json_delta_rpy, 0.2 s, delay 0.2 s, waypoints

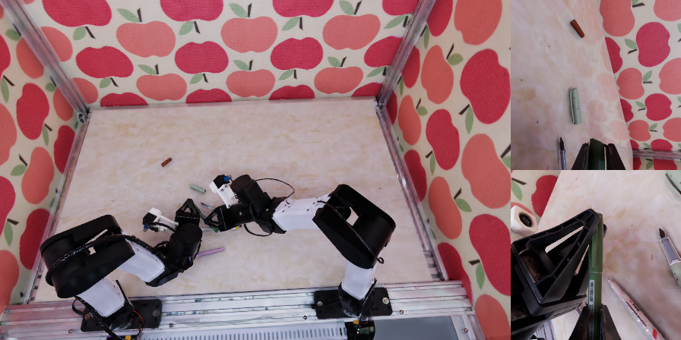R 231 75 72, 10 84 -54, 50 -51 -70, 10. L 284 138 74, 97 2 -25, 24 -27 93, 16. Camera -137 -44 913, 53 -2 -84, -5 -100 -1

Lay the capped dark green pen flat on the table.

{"right": {"position": {"x": 5.8, "y": 1.8, "z": 5.0}, "rotation": {"roll": 1.1, "pitch": -1.7, "yaw": -1.0}, "grip": 0.00}, "left": {"position": {"x": 1.9, "y": -0.8, "z": 2.1}, "rotation": {"roll": -1.8, "pitch": -1.0, "yaw": 1.5}, "grip": 0.00}}
